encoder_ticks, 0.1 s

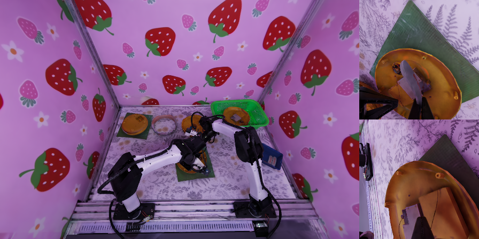R joints 28 130 98 -61 -50 -31, 318 -5 58, -37 67 -64, 68 -28 -68, 0. L joints -54 97 71 -45 0 78, 217 -2 96, 18 -27 -95, -71 63 -32, 3. Camera -118 77 874, 64 -1 -77, -1 -100 0
2362,3522,3158,1349,1475,1693,0,1429,3150,2857,1532,2045,2935,3

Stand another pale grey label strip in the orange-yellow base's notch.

2363,3524,3158,1364,1497,1686,0,1418,3178,2887,1444,2041,2771,0
